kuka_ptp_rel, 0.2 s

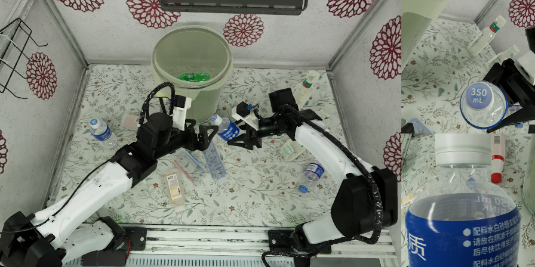R joints 15 96 69 -39 -57 -46, 311 -72 175, 1 86 -51, 97 -13 -20, 59. L joints -37 73 51 0 12 -32, 302 25 244, 59 -72 -37, -49 -68 55, 93. Camera -25 38 860, 44 -1 -90, 1 -100 2

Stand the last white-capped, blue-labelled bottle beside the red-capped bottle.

R: GRIP(43.0)
L: PTP_REL {A1 -0.78, A2 -0.17, A3 -2.76, A4 2.42, A5 0.17, A6 -3.73}
